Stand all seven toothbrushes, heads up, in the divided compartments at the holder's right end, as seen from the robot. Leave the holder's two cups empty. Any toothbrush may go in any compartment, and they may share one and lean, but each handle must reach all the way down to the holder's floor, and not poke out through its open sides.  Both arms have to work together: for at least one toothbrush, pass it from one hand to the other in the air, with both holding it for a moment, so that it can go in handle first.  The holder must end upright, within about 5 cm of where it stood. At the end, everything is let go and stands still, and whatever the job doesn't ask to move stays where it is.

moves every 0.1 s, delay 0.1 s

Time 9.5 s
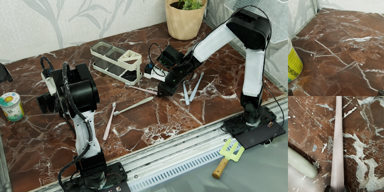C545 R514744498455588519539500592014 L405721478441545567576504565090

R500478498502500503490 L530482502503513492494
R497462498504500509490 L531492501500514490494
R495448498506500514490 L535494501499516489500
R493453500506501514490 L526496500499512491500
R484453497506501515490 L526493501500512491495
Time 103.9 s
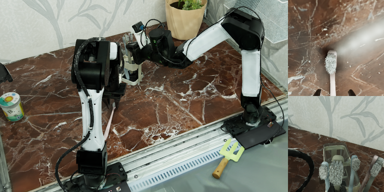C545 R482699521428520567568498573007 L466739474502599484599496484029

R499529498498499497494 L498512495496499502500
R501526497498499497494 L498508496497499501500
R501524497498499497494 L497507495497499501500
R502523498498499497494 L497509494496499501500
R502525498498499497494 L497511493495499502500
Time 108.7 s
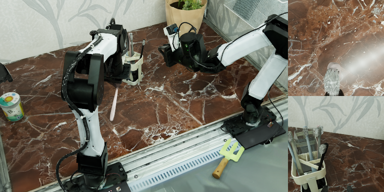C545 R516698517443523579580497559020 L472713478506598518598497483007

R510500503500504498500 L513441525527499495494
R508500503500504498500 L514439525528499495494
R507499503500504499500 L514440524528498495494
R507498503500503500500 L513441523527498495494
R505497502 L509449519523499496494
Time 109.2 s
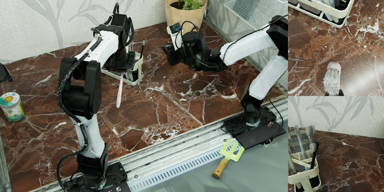C545 R520698518447524581583497556020 L478698485510591541598498482007

R504496502 L507451518522499496494
R502497501 L506453515520499496494
L507452514520499496494
L507452513520499496494
L506454512519499496494
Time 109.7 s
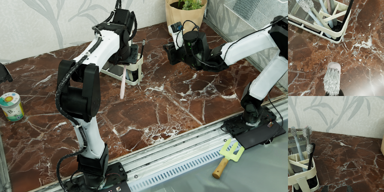C545 R521697518448523582584497554020 L480691489511585552598499482007

L505456511518499496494
L504457510517499496494
L504457509517499496494
L505456509517500496494
L504457508516500496494
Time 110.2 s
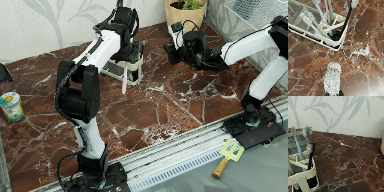C545 R521697518448523582584497554020 L481688491511581557598499483007

L503460507515500496494
L502462506514500496494
L502464504513500496494
L502465504513500496494
L502465504513500496494
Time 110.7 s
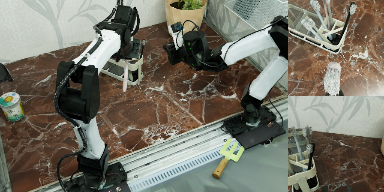C545 R521697518448523582584497554020 L482686492511579560598499483007

L502468504511500497494
L501479503508500498494
L501493502503500499494
L500504500
L500507499
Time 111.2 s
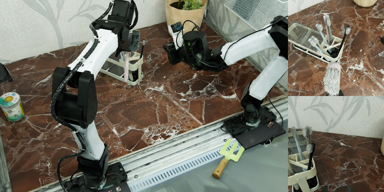C545 R521697518448523582584497554020 L483675493514571569598498482007

L500507499
L500507499
L500507499
L500507499
L500507499
L500506500
L500504500
L500503500
L500502500
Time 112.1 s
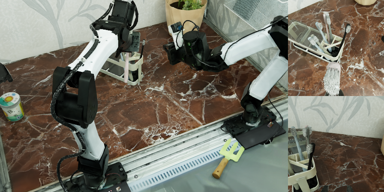C545 R521697518448523582584497554020 L483676493514571569598498482007

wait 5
L502498514507500499494
L505495529514500499494
L507492542520500499494
L509486550524500499494
L508479553528500499494
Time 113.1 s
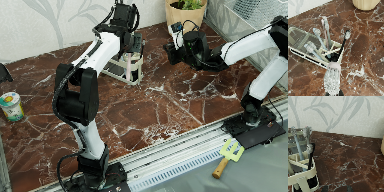C545 R521697518448523582584497554020 L484679499515567573598498482007

L507474553530501499494
L507472553531501499494
L506470554532500498494
L502476539525499499494
L498482523518499500494
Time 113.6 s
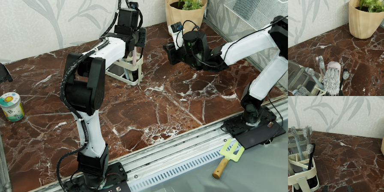C545 R521697518448523582584497554020 L489678517518545588598500480007

L496487511513499500494
L495491507510499500494
L494500505508499501494
L494505505506499501494
L495512505505499501494
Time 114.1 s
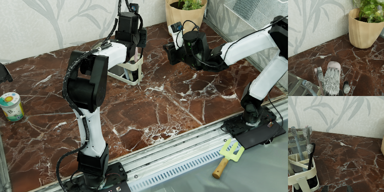C545 R521697518448523582584497554020 L490678520518536591598501480007

L496517505505499501494
L497527504504499501494
L497541504
L500549503498499503494
L502539503
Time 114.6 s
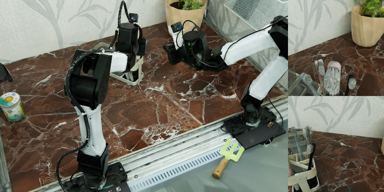C545 R521697518448523582584497554020 L489691520516535592598502482007

L503517504504500500494
L502505505506500500494
L503501506506500500494
L504503506505500500494
L504505504504500500494
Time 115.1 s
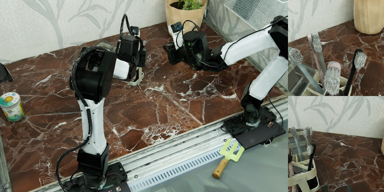C545 R521697518448523582584497554020 L489702521515538591598503482007

L503503503503500501494
L502500503503500501494
L501499503504500501494
L502501503503500501494
L502504503503500501494
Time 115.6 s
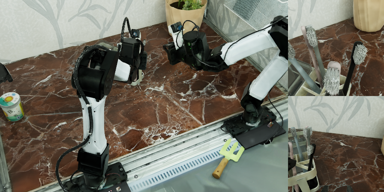C545 R521697518448523582584497554020 L489706521516539591598503482007

L502503503
L501501502503500501494
hold
hold
hold
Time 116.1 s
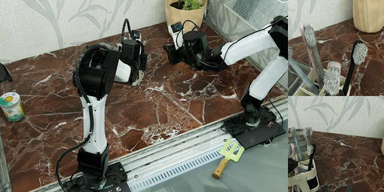C545 R521697518448523582584497554020 L490707522516537591598503482007

L500501501501500502515
L500501501501500502515
L500501500500500501512
hold
L501496501
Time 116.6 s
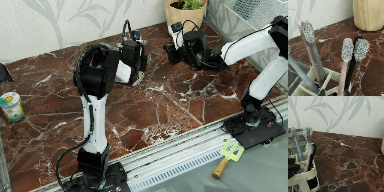C545 R521697518448523582584497554020 L490708522515538591598504482020

L500496501
L500493496
L499489491
L497485477
L495478465
L494474465
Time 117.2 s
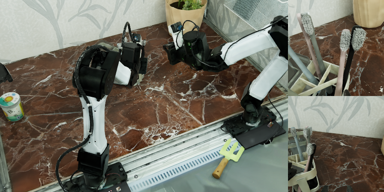C545 R521697518448523582584497554020 L490709519515539591598505481020

L494474464503499499519
L494481465501499499519
L493487464499499500510
L494491476
L495492480499499499536
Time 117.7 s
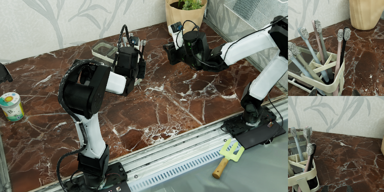C545 R521697518448523582584497554020 L488700504516535592598506481038

L495496482498499499536
L496497480497499499518
L496493482
L497493485
L496496487
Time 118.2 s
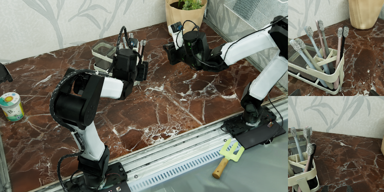C545 R521697518448523582584497554020 L487697498516535592598506481074

L496499487
L496498487
L497497487
L498496490
L498498493
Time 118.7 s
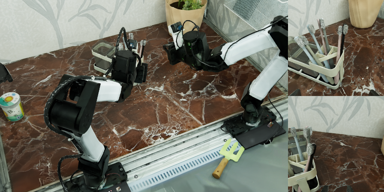C545 R521697518448523582584497554020 L486696494516536592598507481074

L497500496
L497500496
L498499496
L498499497
L499498499
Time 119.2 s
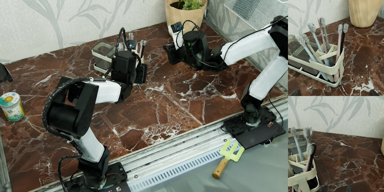C545 R521697518448523582584497554020 L486696493515536592598506481074

L499500500
hold
hold
hold
hold
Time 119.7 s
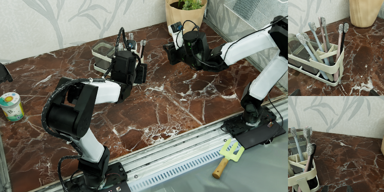C545 R521697518448523582584497554020 L486696492515537592598505482074

hold
hold
hold
hold
hold
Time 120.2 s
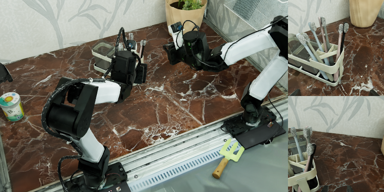C545 R521697518448523582584497554020 L486696492515537592598505482074

hold
hold
hold
hold
